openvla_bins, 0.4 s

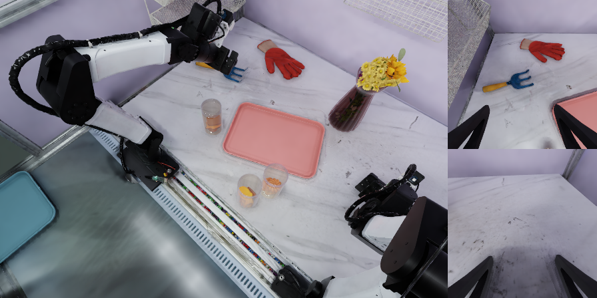R 481 122 710, 68 -24 70, 64 66 -40, 94. L -6 -296 766, 41 -25 88, 81 55 -22, 94. Camera 716, -2 -47 -88

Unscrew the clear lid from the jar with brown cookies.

128 128 128 128 128 128 255 122 153 102 93 110 144 255
